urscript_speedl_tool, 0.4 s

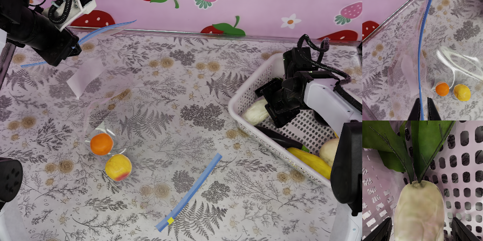R 251 802 475, -21 93 30, 53 37 -76, 71. L -205 527 447, 31 87 39, 72 5 -69, 8. Camera 839, 2 88 48, 100 -2 0

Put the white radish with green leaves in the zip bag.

speedl(in_tool([0.002, 0.000, -0.002, -0.01, 0.01, 0.00]), a=5) # right
rq_move(75) # right
speedl(in_tool([0.000, 0.000, 0.000, 0.00, 0.00, 0.00]), a=5) # left
rq_move(255) # left
